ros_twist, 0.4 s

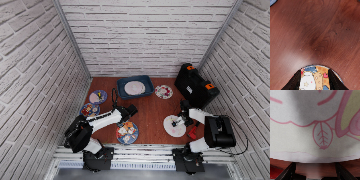R 253 -358 14, 15 -32 -94, 91 42 0, 70. L 226 176 81, 36 26 -90, 58 -81 0, 49. Camera -127 59 886, 63 1 -78, 2 -100 1

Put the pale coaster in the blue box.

right_twist: {linear: {x: -0.003, y: 0.002, z: -0.001}, angular: {x: 0.01, y: 0.01, z: 0.00}}
right_gripper: {position: 0.070}
left_twist: {linear: {x: -0.002, y: -0.003, z: -0.001}, angular: {x: 0.01, y: 0.01, z: -0.04}}
left_gripper: {position: 0.047}
